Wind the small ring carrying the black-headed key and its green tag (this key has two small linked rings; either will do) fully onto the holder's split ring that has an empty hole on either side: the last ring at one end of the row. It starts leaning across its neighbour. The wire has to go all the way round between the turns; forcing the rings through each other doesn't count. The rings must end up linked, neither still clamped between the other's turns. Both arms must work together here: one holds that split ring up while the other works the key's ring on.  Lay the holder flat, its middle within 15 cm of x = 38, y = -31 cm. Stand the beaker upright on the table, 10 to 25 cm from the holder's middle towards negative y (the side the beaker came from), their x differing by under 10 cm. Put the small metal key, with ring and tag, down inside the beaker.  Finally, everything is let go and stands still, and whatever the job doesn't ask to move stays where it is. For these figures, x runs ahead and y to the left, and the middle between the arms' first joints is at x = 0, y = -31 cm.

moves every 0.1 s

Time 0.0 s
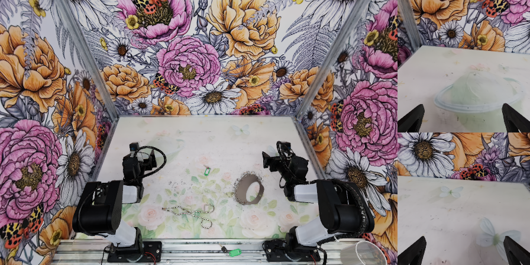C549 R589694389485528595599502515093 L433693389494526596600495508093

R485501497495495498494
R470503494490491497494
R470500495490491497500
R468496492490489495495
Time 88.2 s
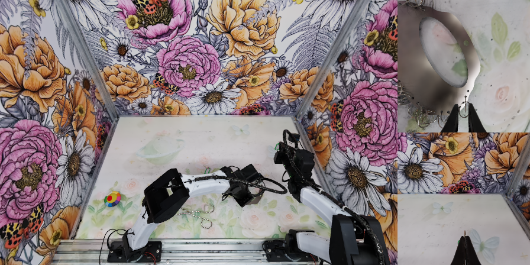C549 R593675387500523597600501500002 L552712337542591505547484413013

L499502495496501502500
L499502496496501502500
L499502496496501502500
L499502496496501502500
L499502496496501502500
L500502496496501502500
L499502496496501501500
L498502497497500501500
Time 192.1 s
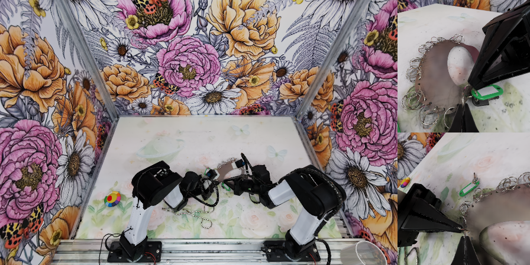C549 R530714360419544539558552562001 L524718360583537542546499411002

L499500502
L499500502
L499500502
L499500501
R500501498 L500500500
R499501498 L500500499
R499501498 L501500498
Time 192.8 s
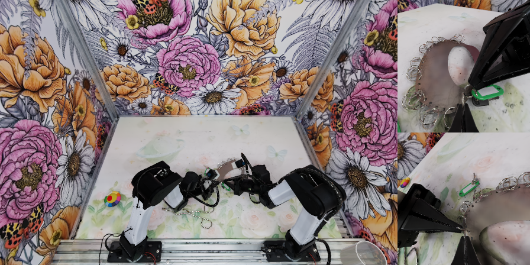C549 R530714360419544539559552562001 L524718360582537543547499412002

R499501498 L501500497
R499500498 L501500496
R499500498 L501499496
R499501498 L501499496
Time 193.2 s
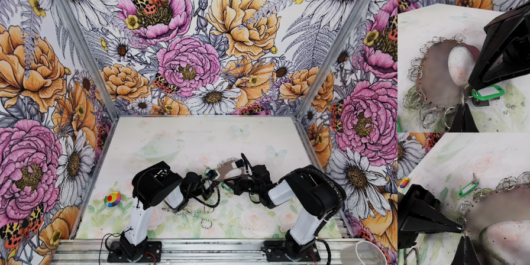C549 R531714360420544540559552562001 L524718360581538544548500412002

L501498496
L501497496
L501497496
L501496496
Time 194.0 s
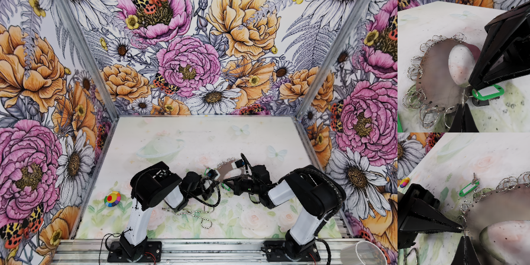C549 R530714360419544539559552562001 L524718360581539544548499412002

L502493497
L502494497501501497499
L502494497501501497499
L502493497501501497499
L502493497501501497499
L502494497501501497499
L502494497501501497499
L502494497501501497499
L502493497502501497499
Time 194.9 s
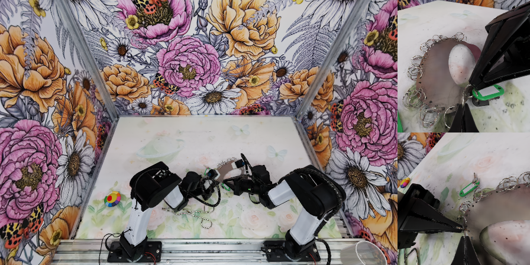C549 R530714360419544539559552562001 L524718360580540544549499413002

L502493497502501497499
L503493497502502497499
L503493498501502497499
L503493498501502497499
L503493498501502497499
L503493498502502497499
L503493498502502497499
L503493498501502497499
L503493498501502497499
L503494498501502497499
L503494498502502497499
L503493498502502497499
L503493498502502497499
L503493498502502497499
L503494498502502497499
L503494498502502497499
L504493498502502497499
L504493498502502497499
R501498498 L504493498502502497499
R501496496 L504493498502502497499
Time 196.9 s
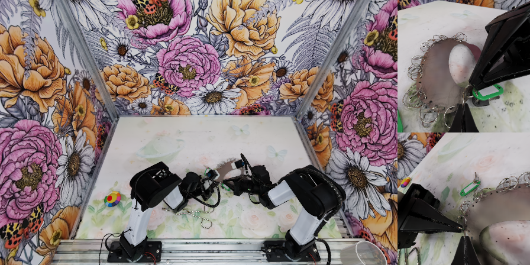C549 R530714360419544539558552562001 L523718360580539545549499413002

R502494494 L504494498501502497499
R502492493 L503494499501502498499
R502490493 L502494500
R500485497502502500499 L502495500
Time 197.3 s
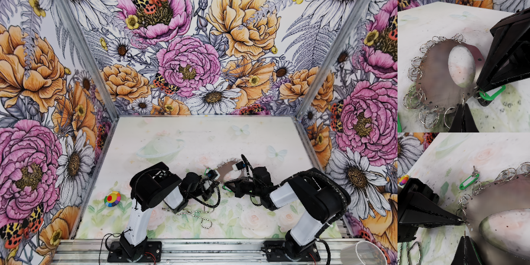C549 R532715357421547539561553559001 L524718359581539544549499413002

R498480500503503501499 L502492501502501497499
R497478502504503501499 L502490501503500495499
R496478502504504501499 L502487501504500494499
R497479503503505500499 L502486501504500494499
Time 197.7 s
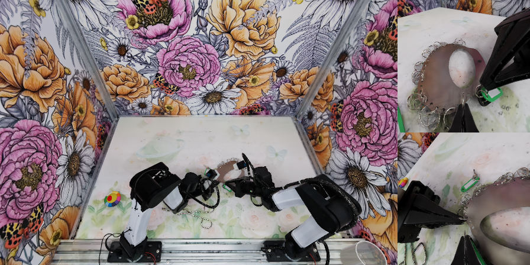C549 R532711356423548542563552558001 L524715360582535546549499413002

R496478503503506500499 L502486501504500494499
R497478504503506500499 L503486501504500493499
R497477505503506500499 L503486501504500493499
R497476506503507500499 L503486501504501493499
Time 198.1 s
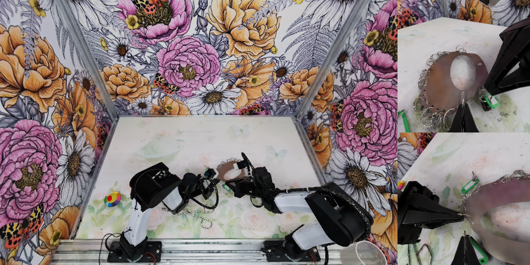C549 R532709355427551545568550553001 L524711360583528548550499413002

R496474507504507500499 L502488501503501494499
R494471509505507501499 L502489500503501494499
R494469511505507501499 L501490500503500494499
R494468511505507501499 L501490500503500494499
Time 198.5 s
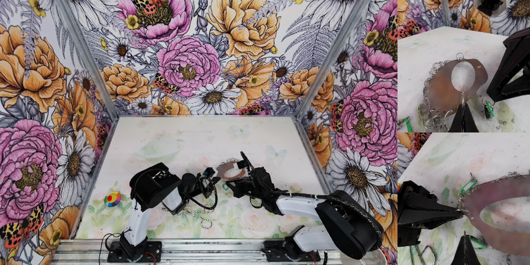C549 R532706355431554549573548549001 L524707361584522549551499414002

R495471511505505502499 L501491500503500494499
R495476510505503503499 L502492500503500494499
R495480509505502503499 L502496500502501496499
R493479508506501504499 L501501499
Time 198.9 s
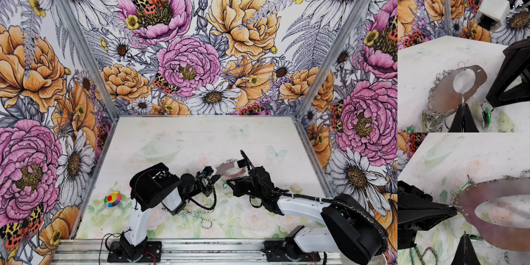C549 R533705355434556551575547546001 L525703361585515551552500414002

R492477509506500504499 L501506498
R492477508507500505499 L501508498
R492476509507500505499 L501509498
R491475509507499505499 L501510498
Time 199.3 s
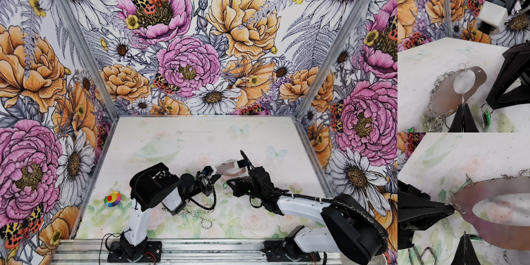C549 R533706355435556551576547545001 L525702361585513551552500414002

R491476509507499505499 L501510498
R491475509507499505499 L501510498
R491475509507499505499 L501510498
R491475509507499505499 L501510498
R491475509507499505499 L501510498
R491475509507499505499 L501508498
R492477508507499505499 L501503499
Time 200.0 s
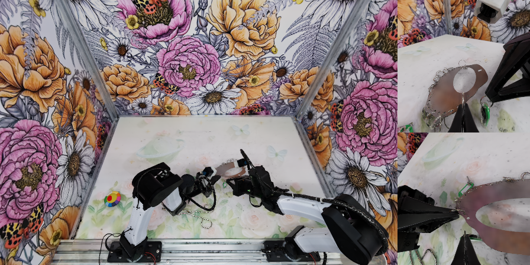C549 R533704356435555552576547546001 L524705361585515551552499414002

R493480506506499505499
R493481506506499504499
R493481506506499504499
R493481506506499504499
R493481506506499504499
R493481506506499504499
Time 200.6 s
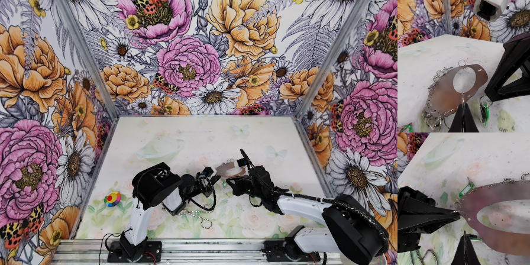C549 R532703356434555552575547546001 L524705361585515551551499414002

R494483506505499504499
R495487504504499503499
R497492502503500502499
R498496501
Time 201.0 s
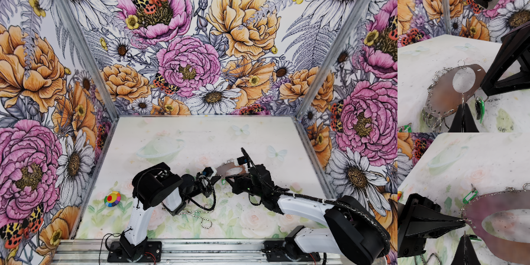C549 R531700357433551553574547548001 L525705361585515550551499414002

R499496501
R500497502
R500498501
R500498501
R500498501
R500498501
R500498501
hold
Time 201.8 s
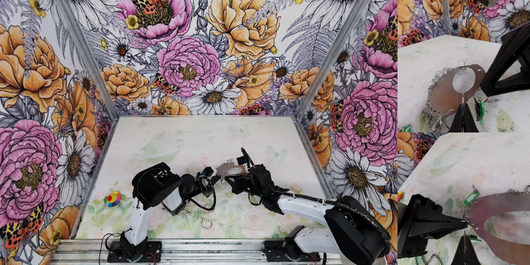C549 R531700357432550554574547549001 L525705361585515550551499414002

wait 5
R500501500
R500501501
R500501502
R499501502
R499501503
R499501504
R498501505
R498501505
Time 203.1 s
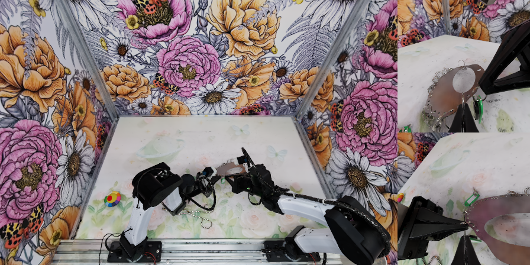C549 R530699358432549555574547549001 L525705361585515550551499414002

R498501505
R498501505
R498501505
R498502506
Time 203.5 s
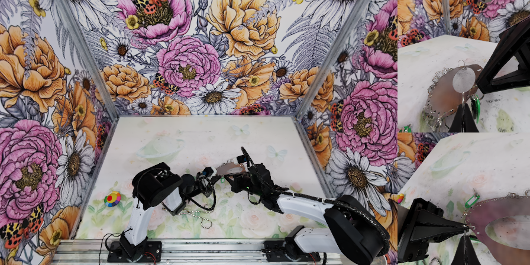C549 R530698358432549555574547549001 L525705361585515550551499414002

R498502505
R499503504
R499502503
R499502503
R499502503
R499502503
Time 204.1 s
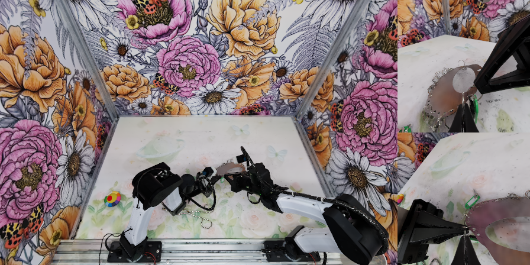C549 R530699359432549555574547549001 L525705361585515550551499414002

R499502503
R500502502
R501502501
R501502501
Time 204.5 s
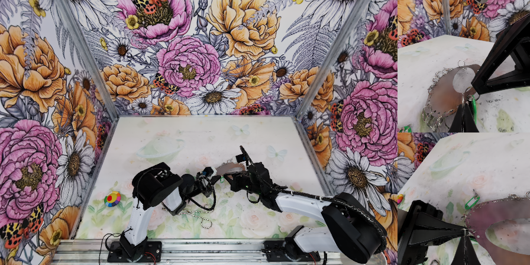C549 R529699359433550554574547549001 L525705361585515550551499414002

R501502500
R501502500
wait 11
L500501499
L501501499
L501501498
L501500498
R500500500 L502500497
R501500500 L502500497
R501501501 L502500497
L502500497
R501501500 L502500497
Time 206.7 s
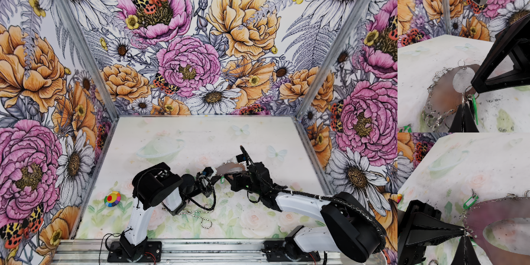C549 R530699360433550554574547548001 L525705361585515550551499414002

L502500497500501500499
R501500500 L502500497
R501500500 L502500497
R501501501 L502500497
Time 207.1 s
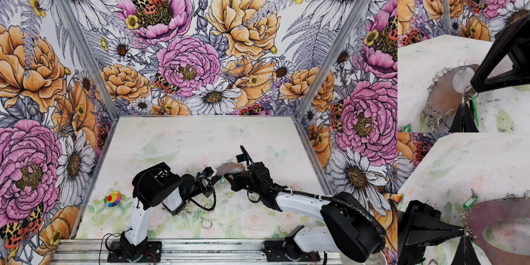C549 R530699360433550554574547549001 L525705361585515550551499414002

R501501500 L501500498
R501501500 L501500498
R502501500 L501500498
L501500498
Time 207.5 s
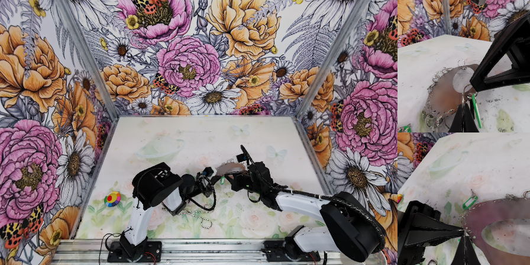C549 R530699360432550554574547549001 L525705361585515550551499414002

L501500498
L501500498
L501500498
L501500498
R501502499 L501500498
L501500498
